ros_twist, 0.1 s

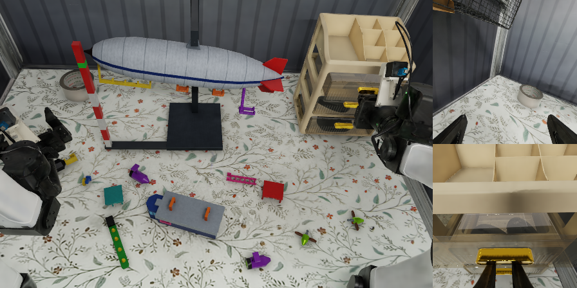R 424 -394 189, 95 -4 -31, -4 -100 -2, 15. L 376 368 152, 90 44 3, 42 -89 19, 88. Camera -122 2 696, 63 -6 -78, -4 -100 5

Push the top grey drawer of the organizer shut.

right_twist: {linear: {x: -0.004, y: 0.001, z: -0.002}, angular: {x: 0.00, y: 0.00, z: 0.00}}
right_gripper: {position: 0.014}
left_twist: {linear: {x: 0.000, y: 0.000, z: 0.000}, angular: {x: 0.00, y: 0.00, z: 0.00}}
left_gripper: {position: 0.088}
